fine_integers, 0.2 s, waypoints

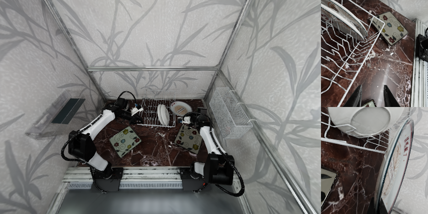R 367 -272 198, 73 33 -61, 63 5 78, 4. L 314 80 219, 4 -78 -62, -88 -32 35, 30. Camera -127 -72 905, 64 1 -77, 0 -100 -1
36687,-27211,19771,15793,19460,11094,375,31377,7959,21919,20027,-11700,6166,2991

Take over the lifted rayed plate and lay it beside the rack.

41298,-30902,19137,16016,17460,10287,0,33374,6814,22061,20427,-10069,5717,2946
